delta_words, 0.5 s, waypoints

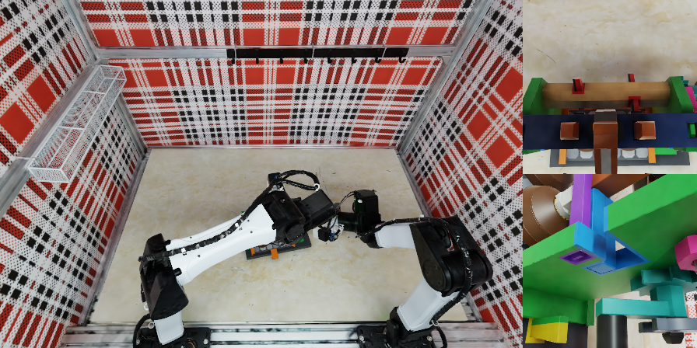R 167 793 464, -86 38 34, -12 -80 59, 16. L 38 646 388, -12 75 65, 98 -2 20, 36. Camera 886, 0 77 64, 100 0 0

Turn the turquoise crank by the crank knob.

R up 47 away 7 tipaway 2 close 2 L right 0 open 1
